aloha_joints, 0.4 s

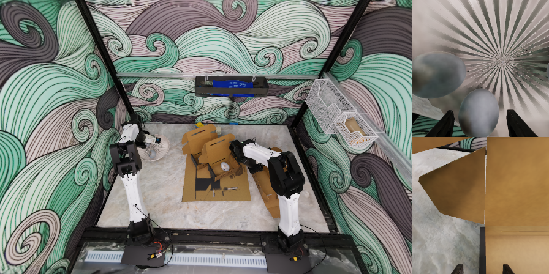R joints 27 120 86 -67 41 106, 364 -241 62, 19 -65 -74, -96 -26 -1, 44. L joints 17 139 121 -54 -1 109, 520 461 39, 28 10 -95, -96 4 -28, 58. Camera -139 30 882, 65 4 -76, 5 -100 -1
[0.297, 2.432, 2.111, -0.950, -0.012, 1.895, 0.63, 0.478, 2.102, 1.503, -1.161, 0.721, 1.857, 0.48]

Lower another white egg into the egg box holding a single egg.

[0.298, 2.465, 2.141, -0.953, -0.008, 1.894, 0.39, 0.528, 1.798, 1.351, -1.015, 0.745, 1.708, 0.48]
